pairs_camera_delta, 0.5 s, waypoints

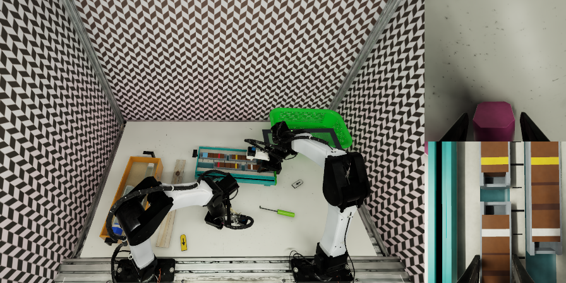R 209 113 945, -46 53 71, 9 -77 63, 30. L 38 314 849, 22 69 69, -42 70 -57, 52. Camera 883, 1 -63 -77

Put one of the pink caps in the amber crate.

R: position x=+0 y=-7 z=-9 rotation rx=+0.0 ry=+0.0 rz=-0.1 grip=+12 | L: position x=-5 y=-12 z=-10 rotation rx=+0.0 ry=-1.3 rz=-1.6 grip=-29
